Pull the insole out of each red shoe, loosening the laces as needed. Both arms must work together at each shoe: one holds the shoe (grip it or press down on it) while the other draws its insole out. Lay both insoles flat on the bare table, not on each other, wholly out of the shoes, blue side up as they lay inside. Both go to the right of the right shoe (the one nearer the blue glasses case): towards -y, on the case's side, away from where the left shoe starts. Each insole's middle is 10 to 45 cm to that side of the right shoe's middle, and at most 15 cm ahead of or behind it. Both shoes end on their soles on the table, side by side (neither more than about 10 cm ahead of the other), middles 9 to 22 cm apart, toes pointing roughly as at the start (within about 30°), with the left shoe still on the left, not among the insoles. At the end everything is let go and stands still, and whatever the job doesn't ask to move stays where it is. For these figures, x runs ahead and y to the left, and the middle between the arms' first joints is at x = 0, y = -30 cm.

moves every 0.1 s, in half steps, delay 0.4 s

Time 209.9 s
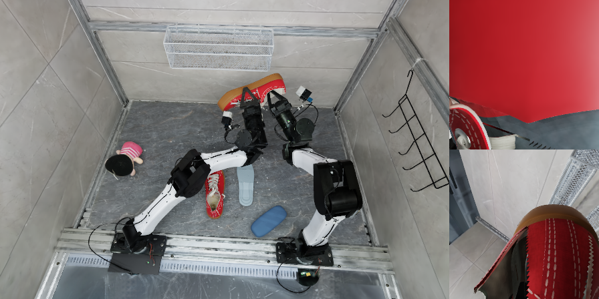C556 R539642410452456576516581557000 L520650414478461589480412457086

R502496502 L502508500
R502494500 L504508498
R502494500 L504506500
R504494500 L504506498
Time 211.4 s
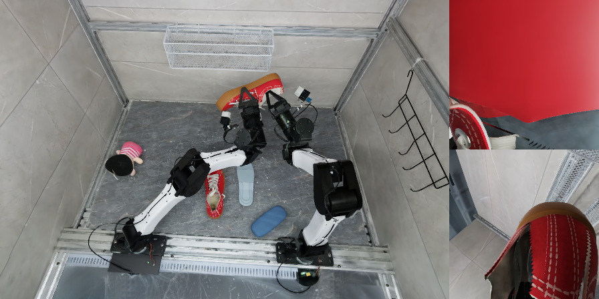C556 R538644411450457575516581557000 L519652416477462590480412457086

R490494527494504498500 L515492491
R496500526490506497500 L519494489
R499510524480510495500 L521496489
R501516520471512492500 L519496489
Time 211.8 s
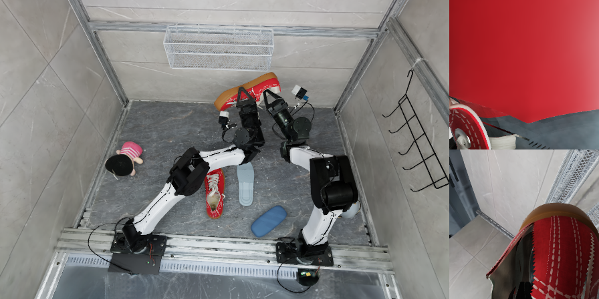C556 R535644413447456573515580559000 L516653417475463589480412457086

R501520516465514490500 L517494489
R499524514461512488500 L513494491
R499530510463512490500 L512494493
R500532508465510492500 L510494493
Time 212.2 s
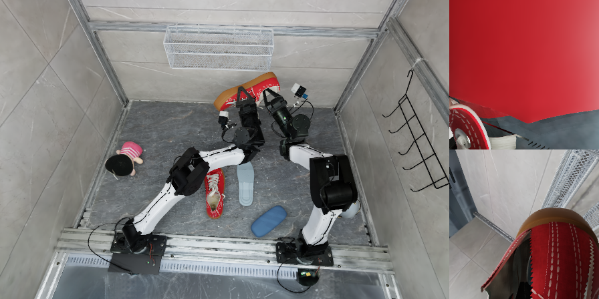C556 R536644415449460576517582555000 L517653417475463590481411458086

R500536506470510494500 L508494496
R500538504472508494500 L508496496
R498536506476506495500 L506494498
R496534506480504495500 L504494498
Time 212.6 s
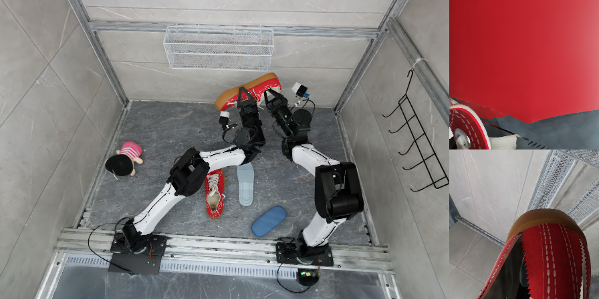C556 R537645415452472583523587543000 L517653417475463590481411458086

R494532506484502497500 L502494500
R492532506486500497500 L502494500
R492530506486500497500 L500494500
R492530506486500497500 L500494500
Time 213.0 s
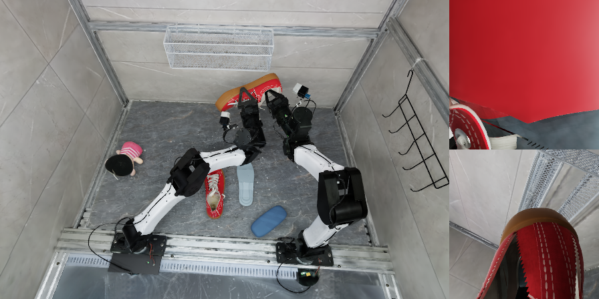C556 R538645414455478586526589537000 L518653416476463590482411459086

R492530504486498497500 L500496498
R492530504486498497500 L498496500
R492528506488498497500 L498496498
R490526505490496497500
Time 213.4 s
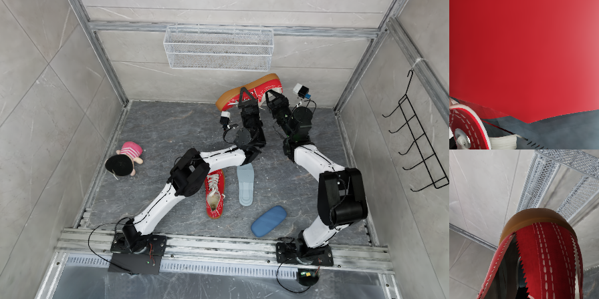C556 R538645415456478587526590536000 L518653416477463590482411459086

R492524504492496496500 L496496500
R492520504492496498500 L496496500
R494518504494498498500 L494494498
R494514502 L494494498502500494490
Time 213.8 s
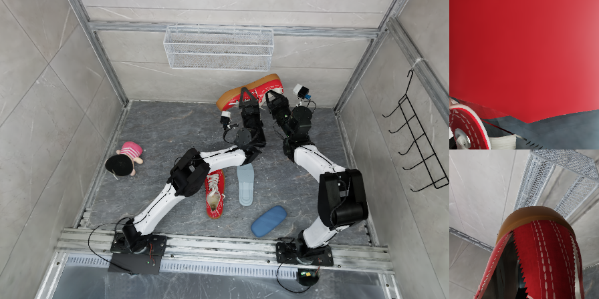C556 R538647415456481588527590533000 L519653416478463590483411459086

R496512502 L494492498504500494490
R498510502 L494492498502500494490
R500510504 L494492498
R502510504 L494492498
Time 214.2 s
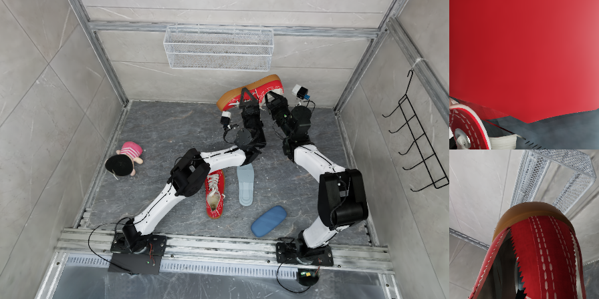C556 R538648415456483588527591532000 L519653417478463590483410459086

R502508504 L494492500
R502508504 L494492498
R504508504 L494492500
R504508504 L494494500
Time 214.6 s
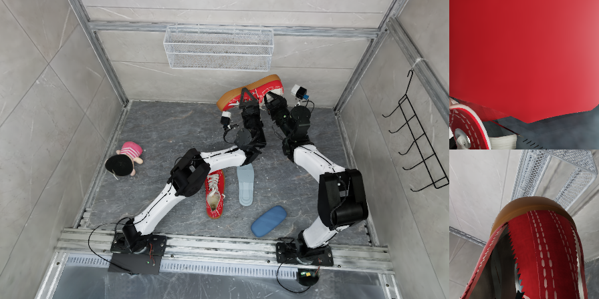C556 R537648415455483587527591532000 L519653416478463590482411459086

R504508504 L494492500
R502508504 L494492500
R502506504 L494494500
R506510502496502500500 L494494498
R508512500494502498500 L494494498
R510516497492504498500 L494494498
R512518497488504497500 L494494500
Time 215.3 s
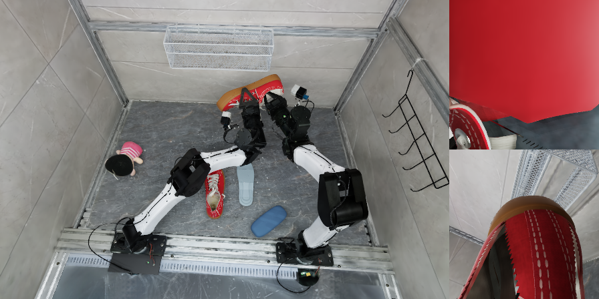C556 R537648415455483587527591532000 L519653416478463590482411459086

R514522495486506497500 L494494498
R516524493484506497500 L494494498
R516522493486506497500 L494494498
R514520495488506499500 L494494498
R514520495490504499500 L494494498
R514518495490504499500 L494494498
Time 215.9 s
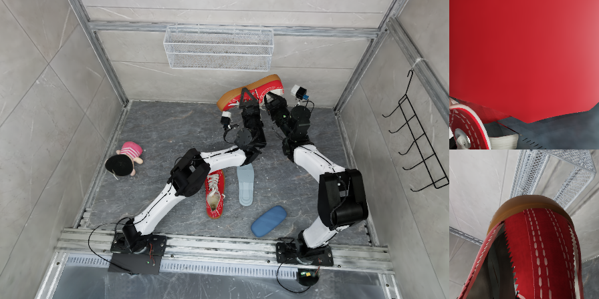C556 R537649414455485588528591530000 L520653417478463590482411459086

R514518495490504499500 L494494498
R514518495490506499500 L494494498
R512518495492504498500 L494494500
R508516498494504498500 L494494500
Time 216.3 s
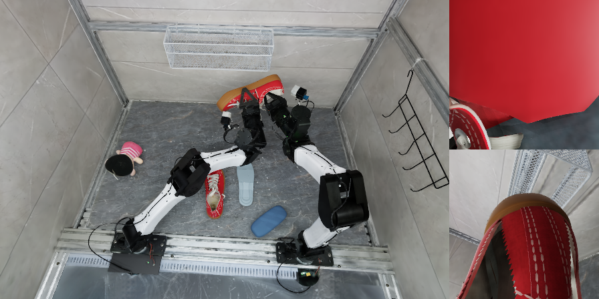C556 R537649414455486588528591529000 L520653416478463590482411459086

R506512502 L492494502
R504510502 L492494502
R504510502 L492494502
R504508504 L492494502
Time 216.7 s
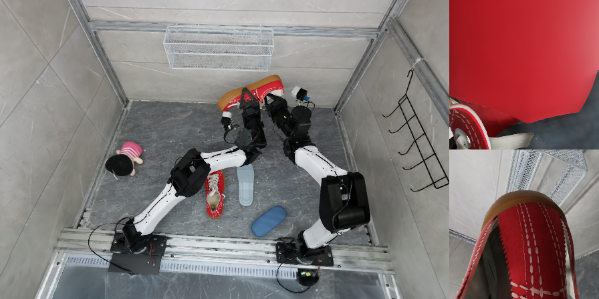C556 R538650413455488589529592527000 L520653416478463590482411459086

R504508504 L492496502
R504506504 L494494500
R504506504 L496496498
R502500498502500500500 L496494498
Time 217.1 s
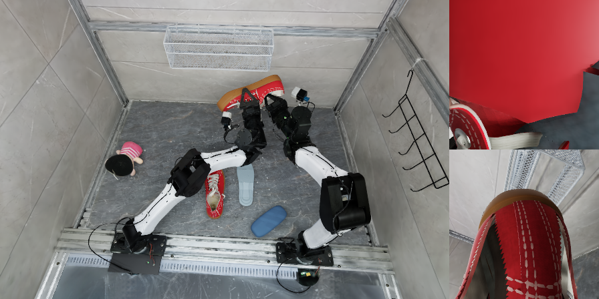C556 R538650413455489589529592526000 L520653416478463590482411459086

R502494494508498500500 L496494498
R501486488514496499500 L496494498
R499480486518496499500 L496496498
R501478482518496497500 L496496498
R503472480522496495500 L498494498
R503458476526496494500
R500438472534494494500 L506506506496500508490
R500436474532494498500 L506506506496500508490
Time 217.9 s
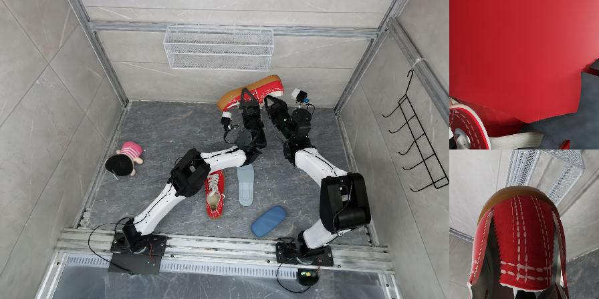C556 R538653412455489589530591527000 L519653416477463590480411458086

R499432478530494500500 L506506504496500508490
R497428482530496502500 L508504504498500506490
R497426482528496502500 L506504502498500506490
R497426482528496502500 L506504504
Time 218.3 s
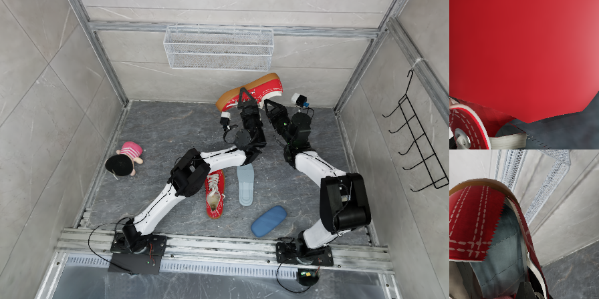C556 R539657411455490589534590527000 L518652416476462589479412457086

R497426482528494502500 L506506502
R497428482528496502500 L506504502
R499432484526496502500 L504506502
R499444490522498503500 L504504502
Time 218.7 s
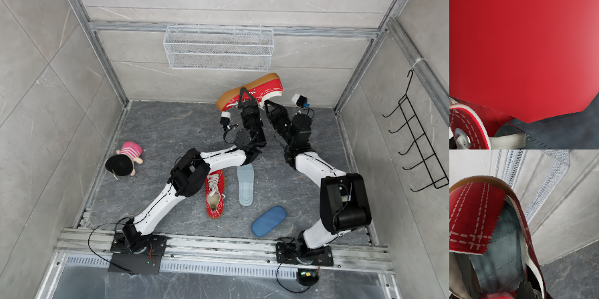C556 R539657411455490589534590528000 L518652416476462589479412457086

R500458494516498503500 L504504502
R498472496510498501500 L504506502
R498480498506498502500 L504506502
R498488500 L504508502
